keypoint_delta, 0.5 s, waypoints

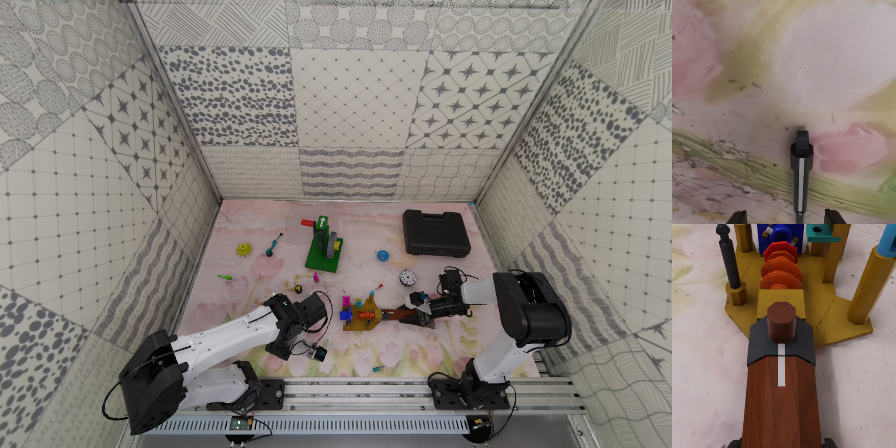R 231 864 333, -87 50 -1, -1 0 100, 32. L -135 817 234, -17 98 11, -38 4 -92, 38. Camera 888, 1 77 64, 100 -2 0

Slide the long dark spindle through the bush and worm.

R499500501501501529501500465 L497497497485497491491501499
